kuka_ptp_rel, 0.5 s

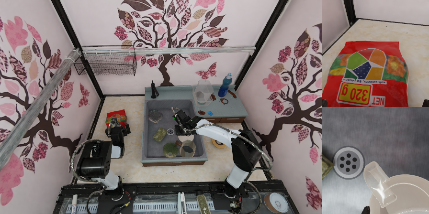R joints 40 101 73 -40 10 33, 328 -68 93, 40 10 -91, 10 -99 -7, 12. L joints 0 92 20 52 -15 -4, 384 354 86, 90 29 -32, 29 -96 -4, 95. Camera -126 62 885, 64 -1 -77, -2 -100 -1

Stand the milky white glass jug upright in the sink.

R: PTP_REL {A1 -0.25, A2 1.43, A3 -3.61, A4 5.36, A5 -0.32, A6 -0.27}
R: GRIP(0.0)
